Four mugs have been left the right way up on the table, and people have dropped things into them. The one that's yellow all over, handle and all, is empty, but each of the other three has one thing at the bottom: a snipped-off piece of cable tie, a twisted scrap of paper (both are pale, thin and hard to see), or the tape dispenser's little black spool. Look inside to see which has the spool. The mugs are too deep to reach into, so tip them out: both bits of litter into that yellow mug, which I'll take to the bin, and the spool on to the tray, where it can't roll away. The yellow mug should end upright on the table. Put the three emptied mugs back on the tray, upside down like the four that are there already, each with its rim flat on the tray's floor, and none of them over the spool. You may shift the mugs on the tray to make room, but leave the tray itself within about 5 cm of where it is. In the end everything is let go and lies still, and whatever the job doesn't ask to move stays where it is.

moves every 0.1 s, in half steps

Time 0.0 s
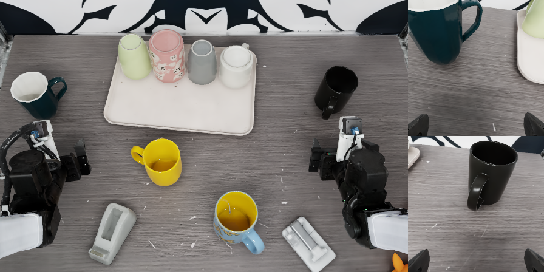C564 R574696342507546588599484500094 L416699338487547587598494517094

R500480513488502505500
R500462524477502510500
R505426551471504515500
R508410564466504516500
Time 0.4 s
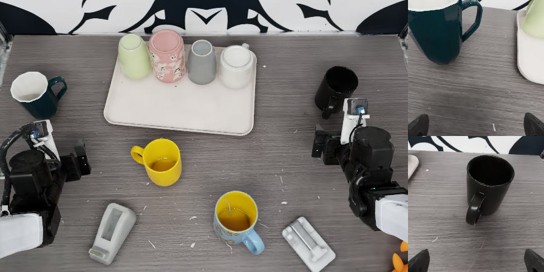C564 R575686350507552585599487499094 L416699338487547587598494517094

R516436568455502515500
R522466563445500513500
R520516541445500510500
R510544515451498508500
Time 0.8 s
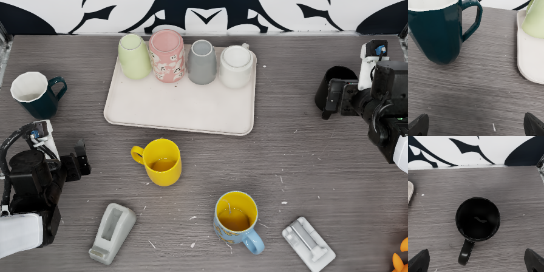C564 R579674365507562578600492498094 L416699338487547587598494517094

R502552493458498507500
R497536497470498505500
R499514508480498504500
R500504513487500503500
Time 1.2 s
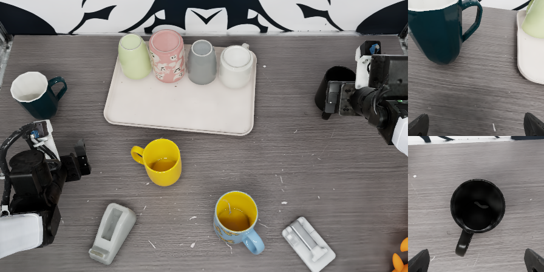C564 R580681365505575566600494500094 L416699338487547587598494517094

R503502516490500504500
R506504516490500504500
R505504515490500504500
R501500510493500504500
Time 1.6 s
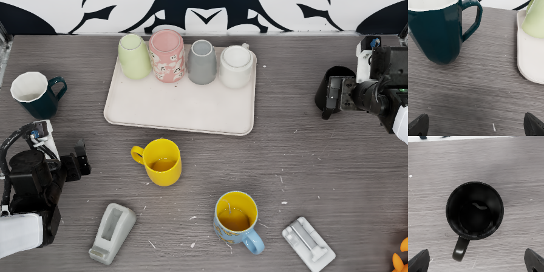C564 R581682367505578563600494499094 L416699338487547587598494517094

R497498505
R497498503
R497496505
R497494505
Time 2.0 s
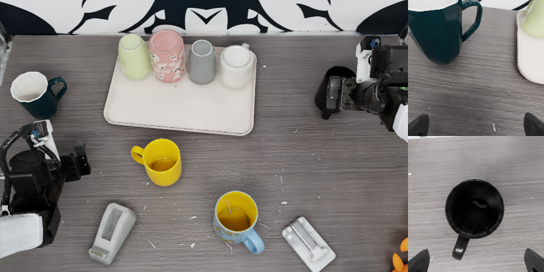C564 R581682367504579561600495500094 L416699338487547587598494517094

R498494507
R498494507
hold
hold
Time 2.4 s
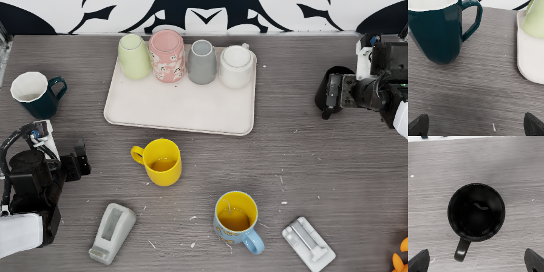C564 R581681368504579561600496500094 L416699338487547587598494517094

hold
hold
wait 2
R501518520502498499500
R501538538502496499500
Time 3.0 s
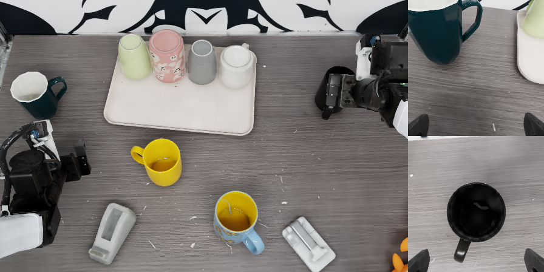C564 R581683369503580560600496500094 L416699338487547587598494517094

R502554554502494499500
R501556560504492499500
R500538555506492498500
R500524552510494496500
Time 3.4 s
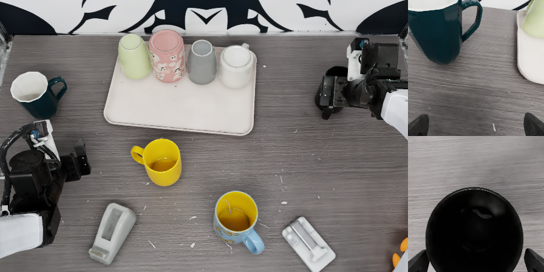C564 R581694376502582557600497501094 L416699338487547587598494517094

R498514547510494496500
R497512539510494496500
R498512531509494498500
R497510527507496496500
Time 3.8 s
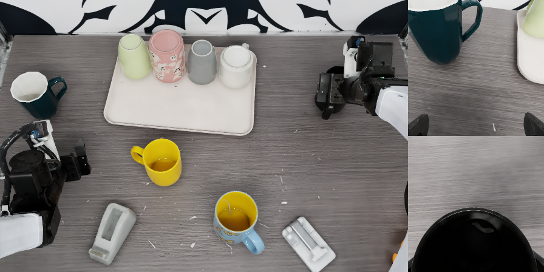C564 R581698380502581559600497501094 L416699338487547587598494517094

R498506523507496496500
R498504523507496496500
R499500517506496498500
R499498514506496498500
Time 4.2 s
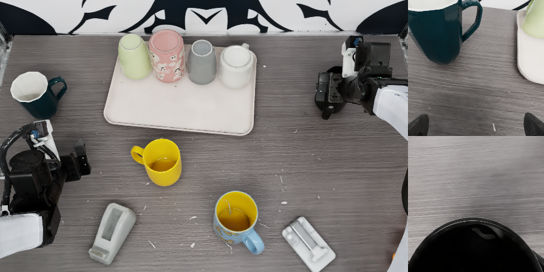C564 R581700382502580559600497501094 L416699338487547587598494517094

R499496511505496496471 L503498500493500485500
R498496510505496496471 L506496500484502472500
R499496508505496496485 L510484505479502460500
R499496508505496496485 L518470508479502455500
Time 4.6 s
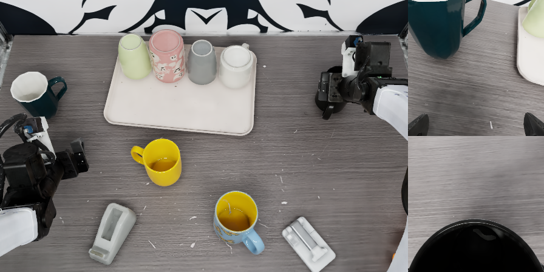C564 R581699382501580560600497502081 L416698339492554584597484519094

R501476507505496496485 L530470504474502451500
R501456507 L537478497468504448500
R497438505502504506490 L542476493467504447500
R495418507503508516490 L544470493467502447500
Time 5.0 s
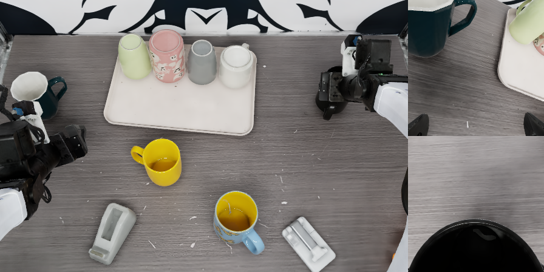C564 R581698382501582557600497503081 L420693342507563577591465521094

R476408502504516529490 L550460494467502447500
R458404494506522540490 L551452495468502448500
R435406482504524544490 L553452494470502450500
R418398476505524546490 L553460491469504452500
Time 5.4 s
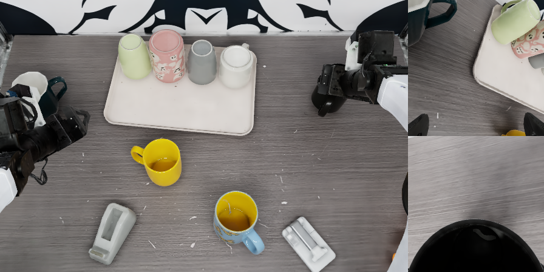C564 R578695380495585553599511492081 L425683344522568570581448526094

R413390482510520539490 L549474489472504458500
R403386483511518538490 L545480491472504461500
R408392482513518536490 L546478492473502463500
R408398479510520536490 L547470496473502463500
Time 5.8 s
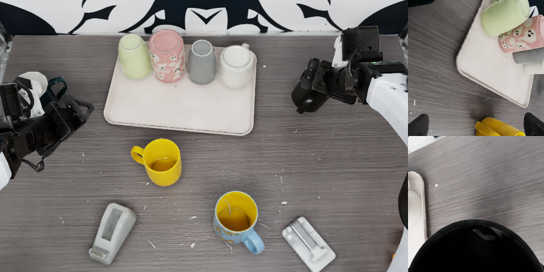C564 R565689376487584552595525484081 L430679345534570563571438532094

R432408485512516529490 L537476497481502472500
R431414481511516528490 L540476497481504472500
R426414479509516529490 L543476495479504470500
R414414474508518530490 L548466501478506466500
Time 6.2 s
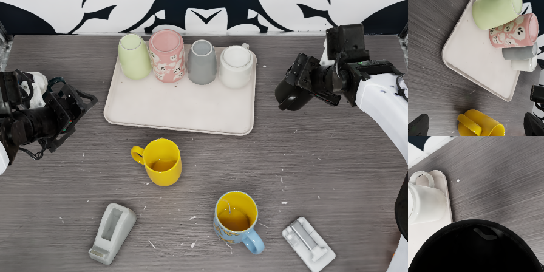C564 R554685374482583552591534477081 L434674346542570557563432537094

R432420479511514525490 L538472499484504472500
R432418479511514525490 L540472497482504470500
R434416478511518525490 L543472495479504470500
R424414476509518529490 L548466501478506466500
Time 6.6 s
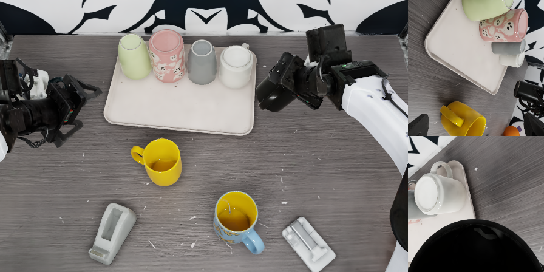C564 R543682371477582552586542471081 L438670347551568553555427541094

R436418481512514524490 L540472500484506472500
R433416481511514525490 L540472497482504470500
R435414482512518526490 L541472496481504469500
R422408480512520529490 L547464499478504466500
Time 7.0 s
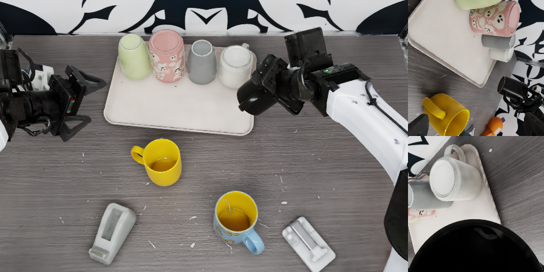C564 R532681367473582550581547466081 L441666349559565549546424546094

R436406487514516525490 L538470499484506472500
R433400489515516527490 L540472497482506470500
R431392494516518528490 L540474497481506469500
R421388491517520532490 L544468499478504466500
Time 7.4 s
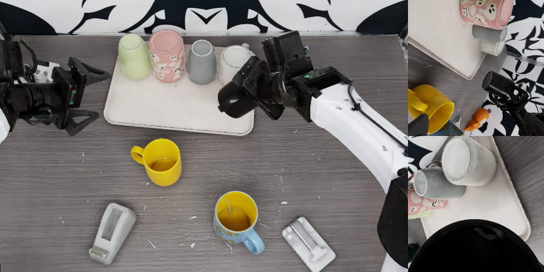C564 R521678363470581550575553460081 L445662350566560544537422551094

R435398492516516528490 L537472497484504472500
R433402492515516529490 L536472496482504470500
R431398496516520531490 L536472498481506469500
R420394496516524534490 L539468503480506464500
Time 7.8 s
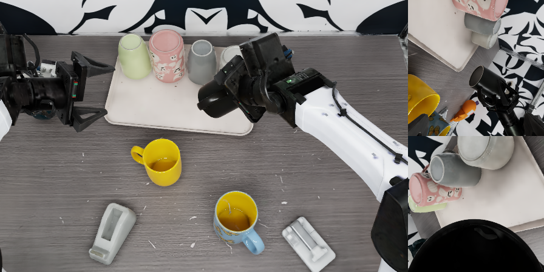C564 R511674360466579552568559456081 L449659351573555541527422556094

R434406497515518529490 L534474500484506472500
R431414496512518532490 L534474497482506470500
R435420501512522535490 L533472498483506468500
R430422505510524536490 L534470502484506466500
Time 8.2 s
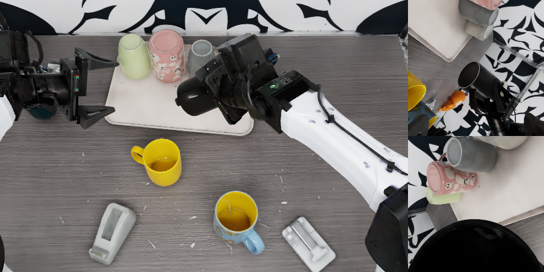C564 R501669357462575553559565451081 L452657351580548537518424562094

R435428504512520532490 L530474501488506471500
R439430505513518534490 L528474502488506471500
R450430509513520534490 L527476501488506471500
R455428515513520534490 L524482500486506472500
